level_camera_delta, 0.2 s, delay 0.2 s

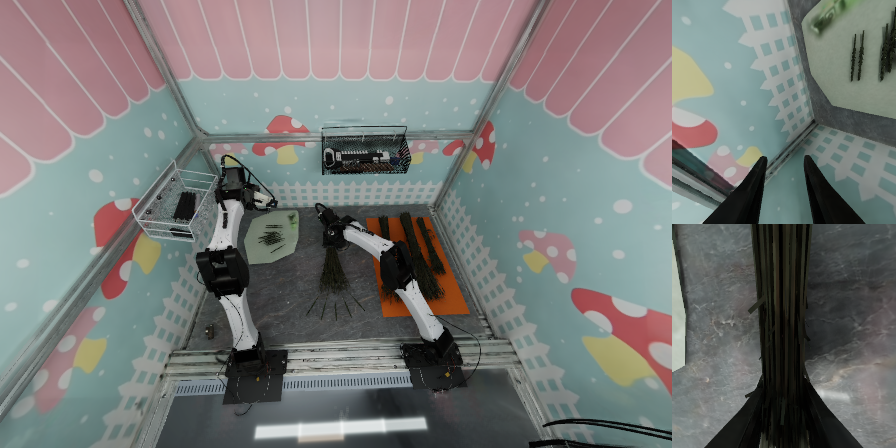R -12 835 584, -18 93 33, 98 16 7, 37. L -342 627 689, -9 64 76, -29 72 -64, 39. Camera 884, 1 76 65, 100 -2 0

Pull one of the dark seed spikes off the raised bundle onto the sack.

R502489498500500500463 L500500500
